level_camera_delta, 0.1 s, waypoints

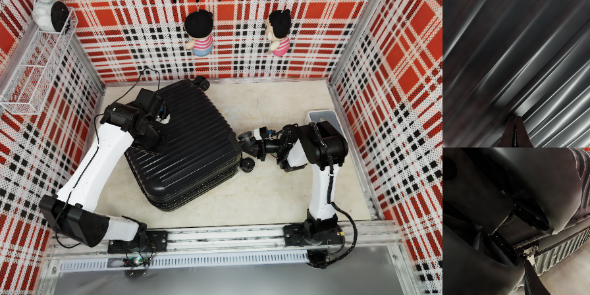R 72 829 488, -100 1 1, 1 -3 100, 17. L -203 699 402, 8 97 21, 96 -1 -29, 0. Camera 930, 0 86 50, 100 1 0

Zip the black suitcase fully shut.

R500503497496498499492 L492520480485499505500
